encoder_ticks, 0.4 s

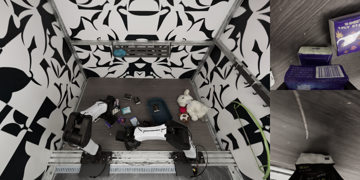R joints 79 120 82 -52 0 56, 75 70 13, 0 0 -100, 38 -93 0, 34. L joints -14 90 53 -53 0 23, 242 246 47, -2 1 -100, -59 -81 1, 65. Camera -124 64 897, 62 -1 -78, 0 -100 1
2949,3414,2981,1460,2047,2688,34,1887,3077,2647,1448,2048,2306,65

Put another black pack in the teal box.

2948,3421,2984,1452,2043,2687,28,1885,3081,2642,1461,2046,2304,87
